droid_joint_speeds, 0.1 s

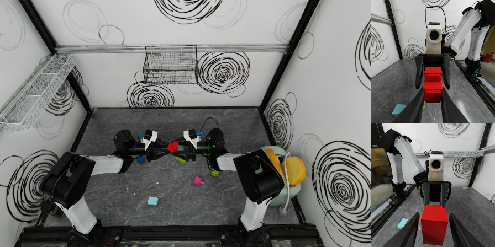R joints 21 103 45 61 -70 4, 308 -16 206, -2 100 1, 100 2 -2, 56. L joints -22 102 44 57 68 -2, 307 11 203, 0 -100 -1, -100 0 3, 31. Camera -119 -55 881, 64 -1 -77, -1 -100 1

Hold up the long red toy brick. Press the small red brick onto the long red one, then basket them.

[-0.02, -0.01, -0.02, 0.01, -0.03, 0.00, 0.40, 0.02, -0.02, -0.01, 0.00, 0.01, 0.00, 1.00]
